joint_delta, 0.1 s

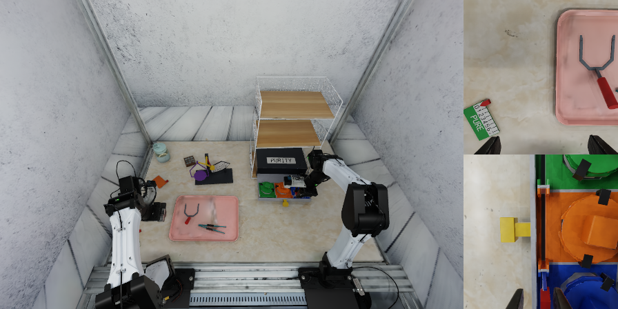R joints 0 104 77 -64 -18 -87, 328 -254 81, -1 31 -95, 100 -5 -2, 25. L joints 22 59 56 -69 7 20, 198 363 157, 32 -1 -95, 0 -100 1, 72. Camera -135 56 890, 66 0 -75, -1 -100 0

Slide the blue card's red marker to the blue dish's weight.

R503499512500502500501 L500500500500500500499
